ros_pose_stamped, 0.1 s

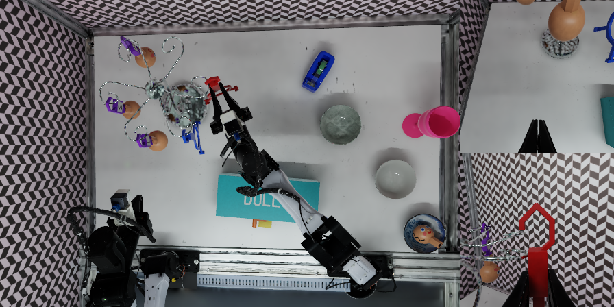R 508 102 299, 87 36 34, 39 -92 -2, 18. L 235 326 219, 70 0 -71, 0 -100 0, 0. Camera 377 -4 1071, -2 10 -99, -1 -100 -10
right_pose: {position: {x: 0.5084, y: 0.1020, z: 0.2985}, orientation: {x: -0.562, y: -0.108, z: -0.802, w: 0.170}}
right_gripper: {position: 0.0179}
left_pose: {position: {x: 0.2347, y: 0.3257, z: 0.2188}, orientation: {x: -0.925, y: 0.002, z: -0.380, w: 0.002}}
left_gripper: {position: 0.0000}

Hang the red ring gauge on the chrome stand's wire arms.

right_pose: {position: {x: 0.5085, y: 0.1155, z: 0.2748}, orientation: {x: -0.567, y: -0.123, z: -0.797, w: 0.169}}
right_gripper: {position: 0.0000}
left_pose: {position: {x: 0.2347, y: 0.3257, z: 0.2188}, orientation: {x: -0.925, y: 0.002, z: -0.381, w: 0.002}}
